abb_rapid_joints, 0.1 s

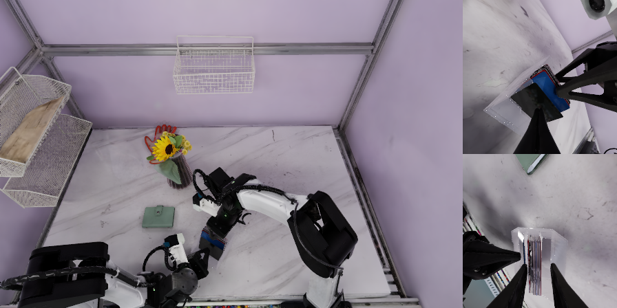R joints 42 103 71 -48 -20 -11, 226 -20 73, -13 37 -92, 79 -52 -32, 32. L joints -78 98 18 44 -42 -81, 172 12 47, 77 -46 -44, 3 -66 75, 0. Camera -115 -65 882, 63 -1 -78, -2 -100 0
T_ROB_R: MoveAbsJ [41.5,102.8,70.9,-48.2,-20.2,-11.1], vmax, fine, tool0;
T_ROB_R: g_MoveTo 31.7;
T_ROB_L: MoveAbsJ [-77.6,97.8,18.2,44.0,-41.9,-81.0], vmax, fine, tool0;
T_ROB_L: g_MoveTo 0.0;

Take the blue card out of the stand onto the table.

T_ROB_R: MoveAbsJ [42.3,103.1,69.2,-46.6,-19.8,-10.5], vmax, fine, tool0;
T_ROB_R: g_MoveTo 32.1;
T_ROB_L: MoveAbsJ [-78.0,97.6,17.6,42.9,-41.6,-81.5], vmax, fine, tool0;
